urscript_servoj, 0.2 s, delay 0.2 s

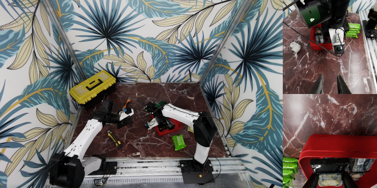R joints 44 107 82 -70 11 -62, 254 -98 80, 5 -21 -98, 95 30 -1, 38. L joints -14 68 52 -40 51 51, 233 111 195, 12 -84 -53, -99 -16 2, 22. Camera -109 70 895, 62 -3 -78, -2 -100 2
servoj([0.7731, 1.8713, 1.4375, -1.2216, 0.1962, -1.0779]) # right
rq_move(142) # right
servoj([-0.2480, 1.1947, 0.9012, -0.7035, 0.8888, 0.8836]) # left
rq_move(190) # left

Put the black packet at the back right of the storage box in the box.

servoj([0.7633, 1.8927, 1.3280, -1.0888, 0.1954, -1.0855]) # right
rq_move(145) # right
rq_move(189) # left
